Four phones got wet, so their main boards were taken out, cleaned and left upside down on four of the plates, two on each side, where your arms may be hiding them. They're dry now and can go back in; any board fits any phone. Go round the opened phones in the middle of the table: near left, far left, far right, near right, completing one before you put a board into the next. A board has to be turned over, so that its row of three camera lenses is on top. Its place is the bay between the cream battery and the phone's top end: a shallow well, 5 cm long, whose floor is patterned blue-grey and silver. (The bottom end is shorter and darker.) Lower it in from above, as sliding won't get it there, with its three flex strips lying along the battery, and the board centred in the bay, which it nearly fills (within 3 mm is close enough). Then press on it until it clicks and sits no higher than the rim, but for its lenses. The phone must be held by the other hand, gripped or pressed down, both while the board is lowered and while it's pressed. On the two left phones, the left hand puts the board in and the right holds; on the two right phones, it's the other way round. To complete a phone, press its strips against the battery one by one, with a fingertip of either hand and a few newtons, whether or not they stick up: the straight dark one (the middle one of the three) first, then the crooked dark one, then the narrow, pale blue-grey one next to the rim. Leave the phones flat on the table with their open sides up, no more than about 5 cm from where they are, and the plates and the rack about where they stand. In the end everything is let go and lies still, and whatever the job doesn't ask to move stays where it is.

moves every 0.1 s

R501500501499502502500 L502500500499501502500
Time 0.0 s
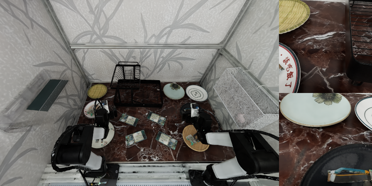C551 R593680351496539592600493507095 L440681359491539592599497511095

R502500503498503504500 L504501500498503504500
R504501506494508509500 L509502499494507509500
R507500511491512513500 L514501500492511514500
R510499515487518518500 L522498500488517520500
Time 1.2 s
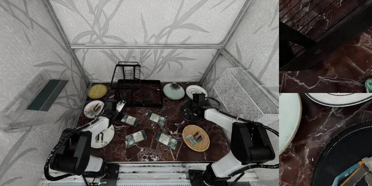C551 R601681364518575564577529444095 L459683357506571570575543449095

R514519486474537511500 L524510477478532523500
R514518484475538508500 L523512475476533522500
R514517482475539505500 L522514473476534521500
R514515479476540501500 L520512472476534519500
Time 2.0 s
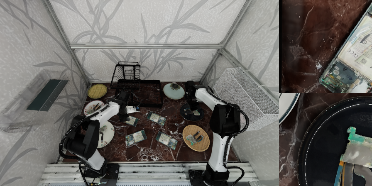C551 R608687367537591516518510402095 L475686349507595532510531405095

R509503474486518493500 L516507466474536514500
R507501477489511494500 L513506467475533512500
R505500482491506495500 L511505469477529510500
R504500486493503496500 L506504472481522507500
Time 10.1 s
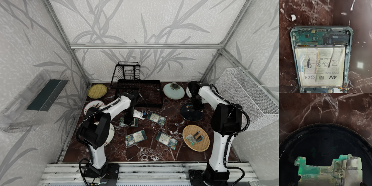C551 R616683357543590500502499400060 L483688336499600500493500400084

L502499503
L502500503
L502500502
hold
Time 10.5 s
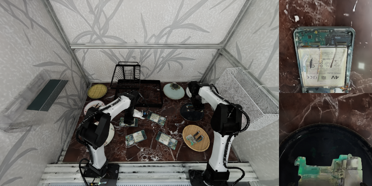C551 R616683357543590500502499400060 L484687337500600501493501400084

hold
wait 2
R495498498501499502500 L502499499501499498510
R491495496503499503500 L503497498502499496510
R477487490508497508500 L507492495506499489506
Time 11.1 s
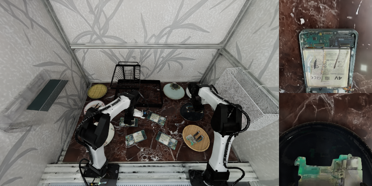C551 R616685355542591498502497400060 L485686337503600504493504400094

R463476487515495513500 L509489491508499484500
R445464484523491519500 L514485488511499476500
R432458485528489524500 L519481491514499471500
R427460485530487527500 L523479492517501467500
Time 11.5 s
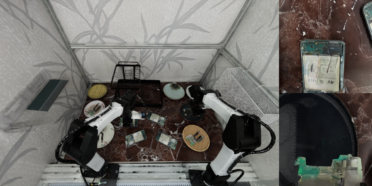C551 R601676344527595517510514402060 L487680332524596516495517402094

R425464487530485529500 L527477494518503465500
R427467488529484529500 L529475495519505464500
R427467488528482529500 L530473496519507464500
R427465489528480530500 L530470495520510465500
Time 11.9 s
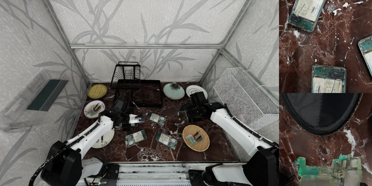C551 R582668334498591541519541411060 L493673327554578530498537407094

R427463488528478530500 L530468493520512465500
R428462486527477530500 L528465490521514466500
R429460484526475529500 L526463486522516467500
R430457481525474529500 L524461482523519468500
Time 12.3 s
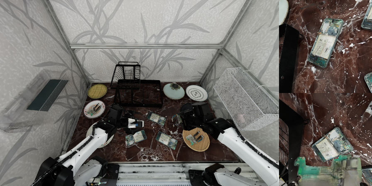C551 R563662325465576555523564427060 L500664322579551534500556417094

R431455478524472529500 L521459479525520470500
R433453474523471529500 L517457475526522472500
R435452470522469529500 L514456471527523474500
R438450465522468528500 L510456468529523476500
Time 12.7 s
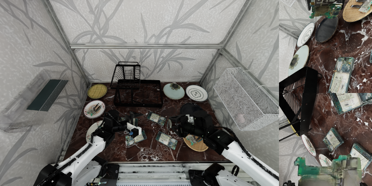C551 R546656315435555552523580445060 L505654315595521525501574433094

R440448460522467528500 L507458464530524478500
R443446455521466528500 L502459462531523481500
R446444452521465528500 L499460460532523483500
R455446454519468525500 L497466463530520486500
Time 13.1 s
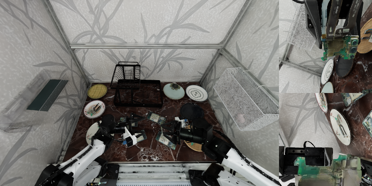C551 R530648301412533533519590462060 L507642304600499505503591458094

R462448457518470523500 L496472466527518488500
R473455467515477519500 L496482475519513492500
R480462475513482516500 L496490483513509495500
R487473484510488512500 L497499491505504498500
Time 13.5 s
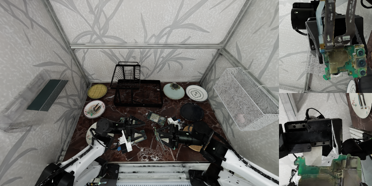C551 R522640293403519518513595473060 L506635296599491489507598479094

R492479489508492509500 L498504496
R494483492506494507500 L499507500
R495484494506495506500 L499507502496499500500
R495484494505495506500 L499507502496499500500
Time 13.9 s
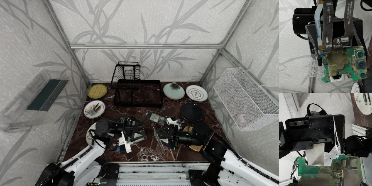C551 R521639292402516516511596475060 L506634295599490486507598483094

R496485494505495506500 L499508503495498500500
R496486495505496505500 L499507503495498501500
R497489497504498504500 L500504503497498500500
R498493499503499502500 L500501504
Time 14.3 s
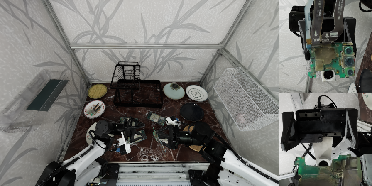C551 R520636290401511512508598479060 L505636295599490486507598480094

R500496500 L500501503
L500501503
hold
hold
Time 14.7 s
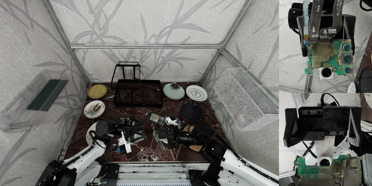C551 R520635290401510512508598480060 L505636295599490488507598479094

hold
hold
hold
L510500498
L517500495499499501500
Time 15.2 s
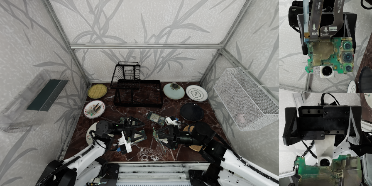C551 R520635290401510512508598480060 L506636295599490489508597478094

L520500495
L519497497
L516494501502497500500
L515493502503497500500
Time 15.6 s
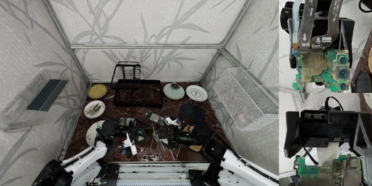C551 R520635290401510512508598480060 L512638293599491489506597475094

L512492502503498499500
L511492501504499499500
L511492500504499499500
L512492500504500499500
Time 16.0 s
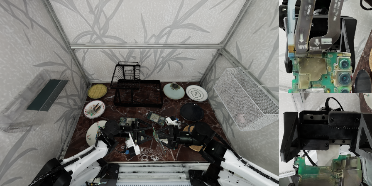C551 R520635290401511512508598480060 L515638294599491491506597475094

L511491500504500499500
L508492500503500499500
L505491500503500499500
L504492499504501499500
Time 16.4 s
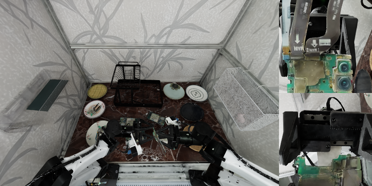C551 R520635290401510512508598480060 L516638294599492492506597475094

L503491499504501499500
L503491498504502498460
L503491498504502498460
L502492498503502498477
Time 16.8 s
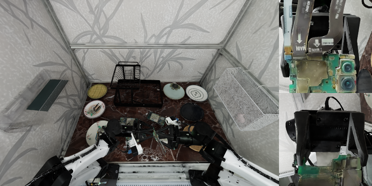C551 R520635290401510512508598480060 L517637294599492492506597476055

L501494497503502499500
L501496497
L500497497
R499502501 L500498497
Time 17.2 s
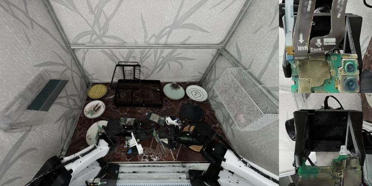C551 R520634290401510512507598481060 L517636295599491492507597478053

R499503501 L500499497
R499502501 L500499497
R499502501 L500499498
R500502501 L500499498
R500502502 L500499498
R500502502 L500499498
R499502501 L500499498
R499502501 L500499498
R500502501 L500499498
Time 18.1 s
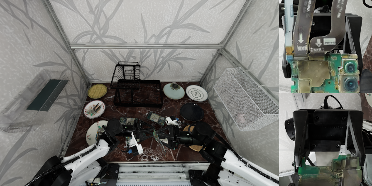C551 R520635290401510511508598481060 L517636295599491492507597477053

R500502502 L500498498
L500498498
L500498498
L500498498
L500498498
L500498498
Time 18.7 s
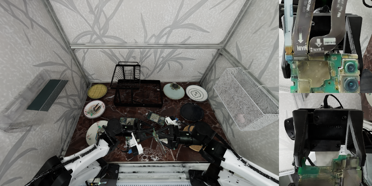C551 R520635290401510511508598481060 L517636295599492492507597478053

L500498498
L500498498
L500498498500500499540
L500499499500500499540
R501502501 L499500499500500500523
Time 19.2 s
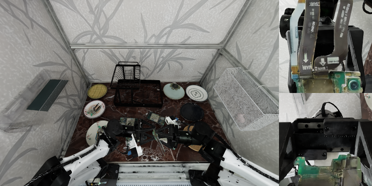C551 R520635291401510513508598481060 L518635292599490488507598480092

R501500496 L498504508498496501500
R501499494 L499506510497495502500
R501499494499497501500 L499506510497495502500
R501499495 L500506509497496502500
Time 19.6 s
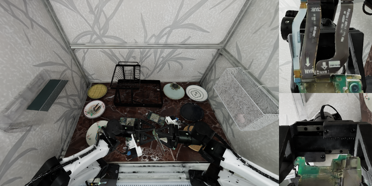C551 R520635291401510514508598480060 L517634292599490487507598480094

R500499495 L494506508497497501500
R500499495 L490505506498498501500
R500500497 L487505504
L490505497
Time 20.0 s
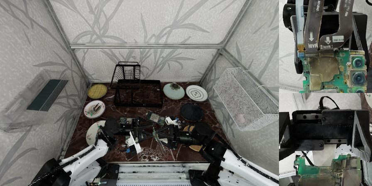C551 R520635290401510512507598480060 L515634296599490493508598480094

L491507494498503501500
L492507493498503501500
L490507494498502501500
L489506494
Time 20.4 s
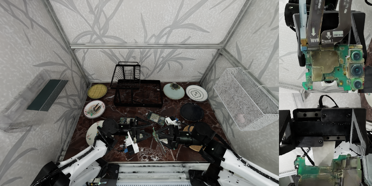C551 R520635290401510511508598480060 L513634296599490493508598479094

L489506494499503501500
L493507494499503501500
L496507493498503501500
L498506493498503501500
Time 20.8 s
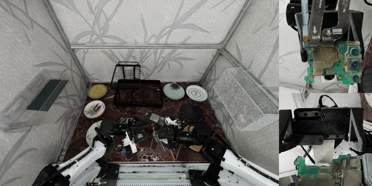C551 R520635290401510511508598480060 L510635296599490493508598479094

L498506494499503500500
L498506495
L499506495
L499506497
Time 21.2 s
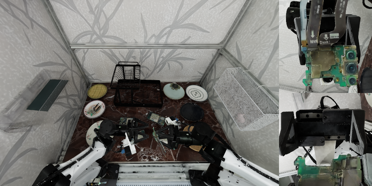C551 R520635290401510511507598480060 L510635294599490490508598480094

L500504498
L500503499
L500502500
hold
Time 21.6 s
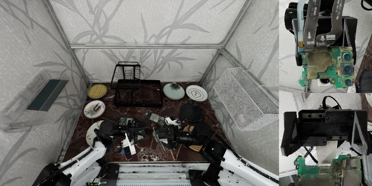C551 R520635290401510511507598480060 L510636294599490490507597479094

hold
L506500499
L511499499
L512498499
L513497502
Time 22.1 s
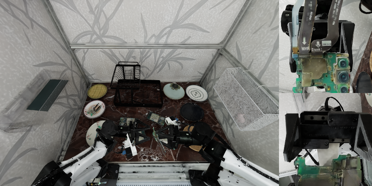C551 R520635290401510511507598480060 L512637292599491488506597477094

L512494504501497500500
L512493505502497500500
L509492505503496500500
L509493505503497499500
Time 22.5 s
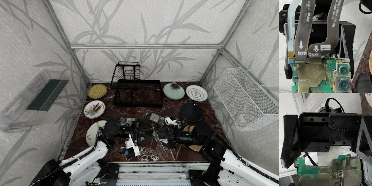C551 R520635290401510511507598480060 L514637292599492489505597476094

L510493505503497499500
L511492504503498499500
L509490504503498499500
L506491504503497498500
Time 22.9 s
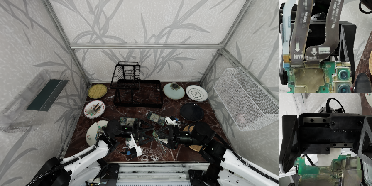C551 R520635290401510511507598480060 L517637292599492489505597475094

L504492504503497499500
L503493504503498499500
L503493503503498499460
L503492503503499498460
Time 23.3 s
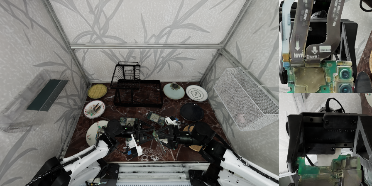C551 R520635290401510511508598479060 L517637293599492491506597476068

L502493502503499499478
R500497500 L502496500502500499494
R500497500 L502496500502500499494
R500497500 L501497500502500499494
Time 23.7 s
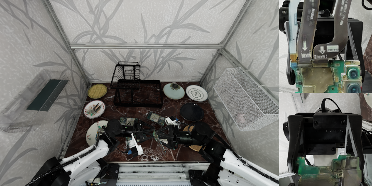C551 R520636290401510511508597479060 L517636293599492491506597477060

R500497500 L501497500501500499504
R500497499 L501497500
R500498500 L501497500
R500497500 L501497500
R500498500 L500497499
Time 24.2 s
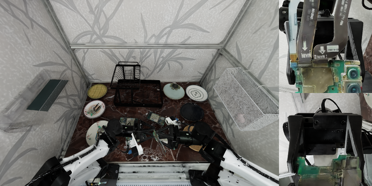C551 R520636290401510511508597479060 L517636294599492491506597477060

R500498500 L500497499
R499498500 L500498499
R499498500 L500497499
R499498500 L500497499
R499498500 L500498499
R499498500 L500498499
R499498500 L500497499
R499498500 L500498499
R499498500501500500519 L500498499
R499498500501500500519 L500497499
R499498500501500500512
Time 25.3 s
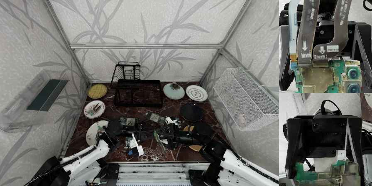C551 R520635291401510512507598480077 L518635293599491490507597478060

L498501502
L498502502
L498502501
R504499499 L494503499
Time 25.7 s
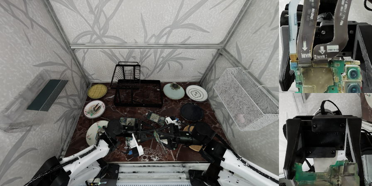C551 R520635290401510512507598480077 L518634293599490490507597479060

R509499499 L490503497
R512504501504501498500 L482507495495499503500
R515510502507501496500 L475513493491498505500
R511524506513502492500 L471524496481494509500
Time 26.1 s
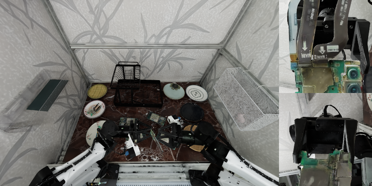C551 R523633292401509514507599487077 L512633293599490496509598480060

R508537509517502488500 L470534499472491513500
R503548512521503484460 L472541503464488517500
R502553516523504482460 L474547506459486519500
R501554518526504480460 L477551508455484520500
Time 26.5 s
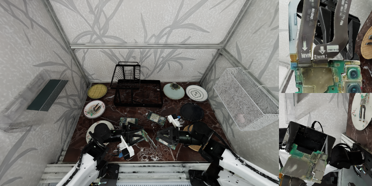C551 R523643295403518519519598508034 L503639294599500511504591460060

R500551518528504480462 L478548509455482520500
R498547518530503480471 L478544510457480520500
R497546517531502480494 L477542509459479520500
R496545517531501479500 L476542508460478520500
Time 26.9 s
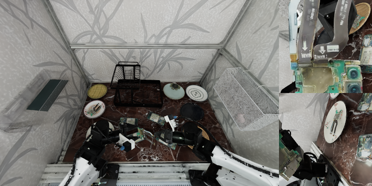C551 R521656301409530527538586533000 L497648299593524527502572430060

R495544518532500478500 L475543507461478520500
R493542518532499477500 L474544506462477520500
R492542518532499476500 L472544504463477521500
R491540518532498476500 L470544501464477521500
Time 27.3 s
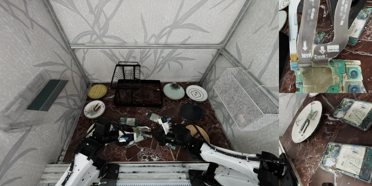C551 R517670305416542535554562556000 L490659302579551533508545411060

R489536519533498476500 L468542499466477521500
R487532522533497476500 L466543495466478521500
R485528523533496476500 L464542491467478522500
R486524522530496478500 L466537488470481519500
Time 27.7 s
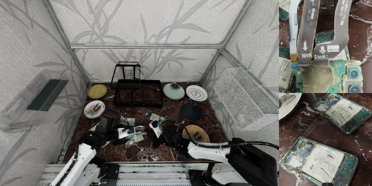C551 R513681308424550542561532572000 L482670304561574529520521404060

R489522519527496480500 L469532486473483517500
R494516515520498485500 L476523486480487513500
R497511511515499489500 L483515488485491509500
R500505507509500494500 L490507490490495505500
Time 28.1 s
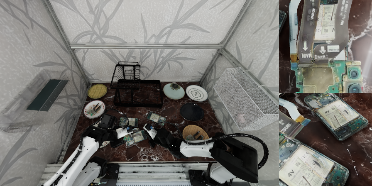C551 R508687313431552551561503579000 L474679302544588519533504406060

R501503504505500497500 L495503492493497502500
R502503502 L497500493495498500500
R502504501 L499500494496499500500
R502505500 L499499494496499499500
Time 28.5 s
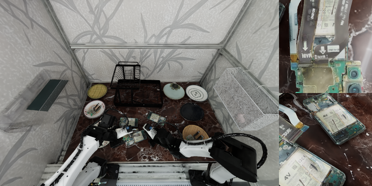C551 R508686313432550553560499580000 L473679301542589518534503406060

R502506500 L500499494496499499500
R502505500 L500500495497499499500
R502504500 L501500495
R502502500 L501500497
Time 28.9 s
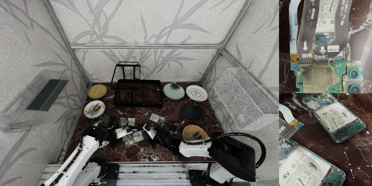C551 R508687313432551553561499580000 L473679300542590516535501406060

R501502500 L502499498
R501502500 L502499499
R501502500
hold
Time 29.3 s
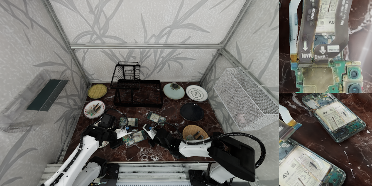C551 R508688313432551553561499580000 L473679300542589515535499406060

hold
hold
hold
R499508500 L504506503
R498515501 L508512505
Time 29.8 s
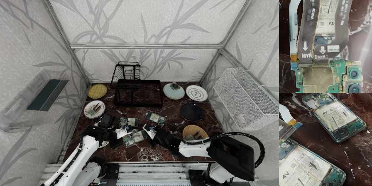C551 R508689314432551553561499580000 L474679300543589516535500406060

R498520501 L511518507500501500500
R498519501 L512525507
R499514501 L511526508
R499511501 L511524509501500502500
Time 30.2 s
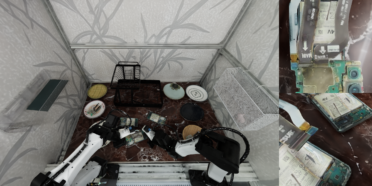C551 R508696314433553552561499580000 L478685302544589513534497406060

R500507500 L507518509
R501504499 L504517508503499502500
R503504498 L501517507502499502500
R504504498 L500518504501499503500
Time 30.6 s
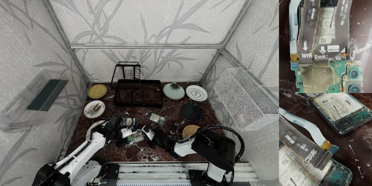C551 R507696314432551553561499580000 L480688303545588514534498406060

R504504498 L499516503501500503500
R504505497498501498500 L499515502501500503500
R504507496498500497500 L498516501501500503500
R505508496497500496500 L497517500501500503500
